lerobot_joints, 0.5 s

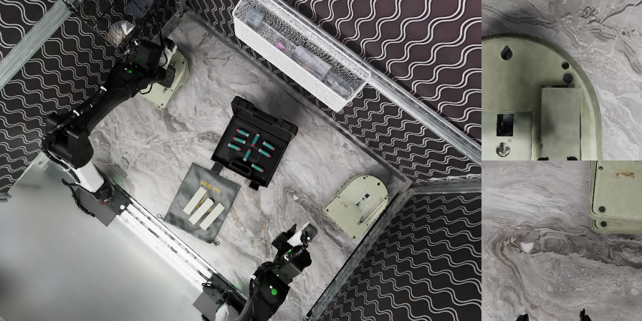R joints -3 68 46 -23 -2 -2, 344 -315 152, 71 0 -71, 1 -100 0, 30. L joints 8 113 89 -33 0 -2, 498 382 114, 53 10 -84, 19 -98 0, 11. Camera 309 -103 1096, 10 8 -99, 64 -77 0
{"right_j1.pos": -3.0, "right_j2.pos": 68.0, "right_j3.pos": 45.9, "right_j4.pos": -22.7, "right_j5.pos": -2.0, "right_j6.pos": -2.2, "right_grip.pos": 32, "left_j1.pos": 8.1, "left_j2.pos": 113.4, "left_j3.pos": 89.0, "left_j4.pos": -32.6, "left_j5.pos": -0.5, "left_j6.pos": -2.0, "left_grip.pos": 12}

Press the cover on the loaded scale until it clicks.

{"right_j1.pos": -3.0, "right_j2.pos": 68.0, "right_j3.pos": 45.9, "right_j4.pos": -22.8, "right_j5.pos": -2.0, "right_j6.pos": -2.2, "right_grip.pos": 31, "left_j1.pos": 8.1, "left_j2.pos": 116.0, "left_j3.pos": 87.3, "left_j4.pos": -31.2, "left_j5.pos": -0.5, "left_j6.pos": -1.8, "left_grip.pos": 0}
